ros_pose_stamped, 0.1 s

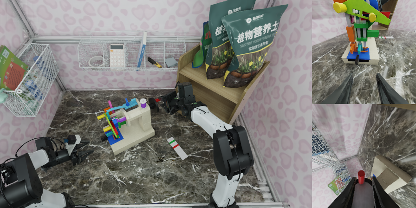R 476 -82 187, 59 64 -50, -46 -25 -85, 37. L 272 269 94, 52 -80 -30, -84 -54 0, 49. Camera -122 -55 879, 64 0 -77, -1 -100 -1
right_pose: {position: {x: 0.4761, y: -0.0820, z: 0.1871}, orientation: {x: -0.777, y: 0.383, z: -0.141, w: 0.480}}
right_gripper: {position: 0.0369}
left_pose: {position: {x: 0.2723, y: 0.2694, z: 0.0943}, orientation: {x: 0.709, y: -0.385, z: 0.519, w: 0.283}}
left_gripper: {position: 0.0490}

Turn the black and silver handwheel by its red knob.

right_pose: {position: {x: 0.4839, y: -0.0712, z: 0.1880}, orientation: {x: -0.772, y: 0.377, z: -0.157, w: 0.487}}
right_gripper: {position: 0.0360}
left_gripper: {position: 0.0497}
